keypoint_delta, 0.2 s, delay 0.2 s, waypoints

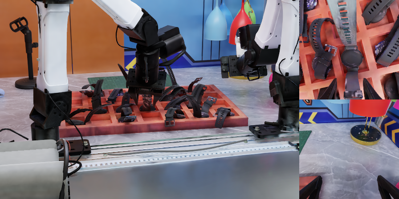R 289 389 1545, -5 40 92, 100 -4 7, 96. L -11 414 1287, -3 88 47, 99 8 -8, 45. Camera 471, 0 30 95, 100 0 0

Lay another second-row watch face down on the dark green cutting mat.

R500500500501500500501500500 L501505504507501497498501499
